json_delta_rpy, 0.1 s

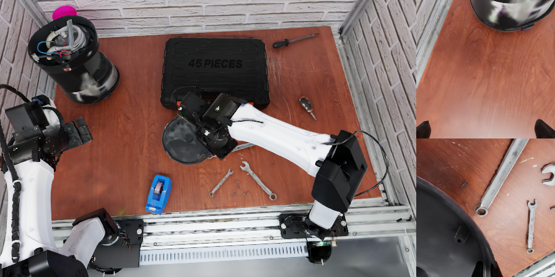R 224 -14 126, 4 4 -100, -74 -67 -6, 7. L 268 402 159, 52 18 -83, 33 -94 1, 94. Camera -21 19 856, 35 -2 -94, -4 -100 1

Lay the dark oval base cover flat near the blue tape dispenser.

{"right": {"position": {"x": 1.1, "y": 22.5, "z": -10.0}, "rotation": {"roll": 0.0, "pitch": 0.1, "yaw": 0.1}, "grip": 0.00}, "left": {"position": {"x": 0.0, "y": -0.3, "z": 0.3}}}
